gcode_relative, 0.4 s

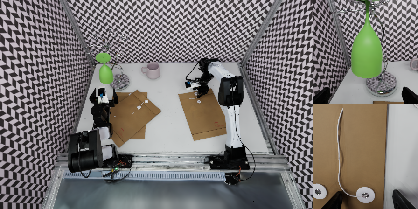R 452 -190 16, -11 23 -97, 97 22 -6, 66. L 332 360 197, 99 14 7, 15 -98 -16, 94. Camera -197 48 895, 53 3 -85, 2 -100 -2

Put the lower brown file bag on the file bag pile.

T1 G91 G1 X0.5 Y0.2 Z-0.2 A-0.2 B-0.5 C0.0 S27.0
